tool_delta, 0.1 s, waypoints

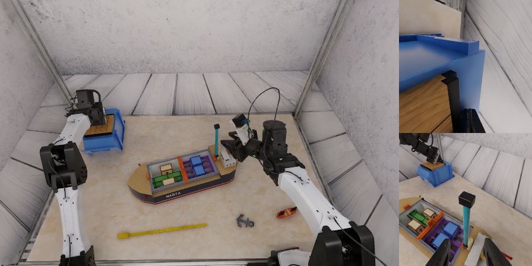R 96 605 506, -68 35 64, 68 -2 73, 43. L -466 740 779, -12 65 75, -10 -76 65, 0. Camera 865, 0 75 66, 100 1 0

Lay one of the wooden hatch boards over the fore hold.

R500500500500500500499 L502494489502499501500
